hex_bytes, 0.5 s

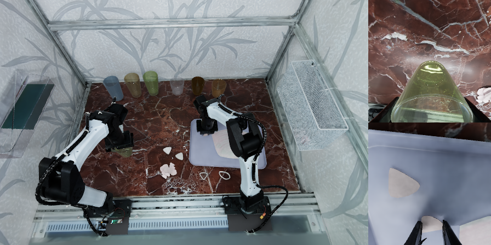R 105 945 494, 0 100 0, 100 0 3, 26. L -285 841 367, 0 100 -1, 97 0 23, 72. Camera 963, -1 86 51, 100 1 0

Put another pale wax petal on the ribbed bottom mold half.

7D17BA6717FF7FF7B4D63800800800800800800740
